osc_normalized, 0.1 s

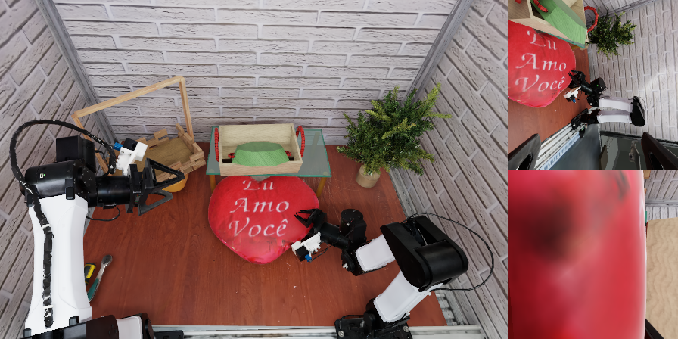R 317 -140 75, 62 73 -29, 16 24 96, 64. L 244 196 374, 31 -88 -37, -13 -42 90, 94. Camera -129 61 883, 63 -7 -77, -7 -100 4

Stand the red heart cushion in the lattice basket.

[0.000, 0.000, 0.000, 0.000, 0.000, 0.000, 0.51, 0.000, 0.000, 0.000, 0.000, 0.000, 0.000, -1.00]
